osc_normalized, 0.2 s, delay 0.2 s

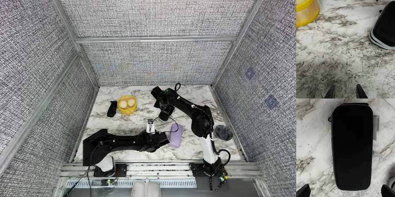R 386 -55 110, 27 -9 -96, -52 -85 -6, 92. L 222 52 100, 79 3 -61, 4 -100 0, 27. Camera -144 50 885, 64 2 -77, 0 -100 -2

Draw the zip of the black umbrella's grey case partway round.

[0.066, -0.031, 0.001, 0.018, 0.033, -0.003, -1.00, 0.002, -0.001, 0.001, 0.000, 0.000, 0.000, 0.45]
